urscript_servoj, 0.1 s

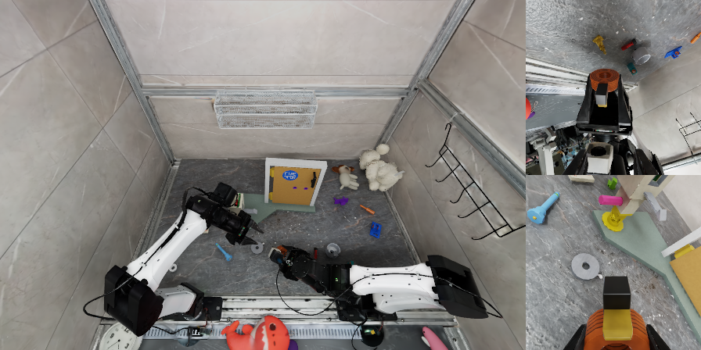R joints 78 69 27 4 32 -11, 158 -11 126, 67 54 -52, 75 -46 48, 44. L joints -26 74 64 -62 46 -80, 179 79 223, -13 -75 -65, 74 -50 44, 34. Camera -120 63 901, 64 0 -77, 0 -100 0
servoj([1.3547, 1.2044, 0.4733, 0.0663, 0.5531, -0.1917]) # right
rq_move(134) # right
servoj([-0.4624, 1.2916, 1.1214, -1.0820, 0.8047, -1.3882]) # left
rq_move(161) # left

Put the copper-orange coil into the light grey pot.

servoj([1.3571, 1.1632, 0.4588, 0.1530, 0.5810, -0.1957]) # right
rq_move(255) # right
servoj([-0.5190, 1.3083, 1.0941, -0.9889, 0.7740, -1.4326]) # left
rq_move(163) # left
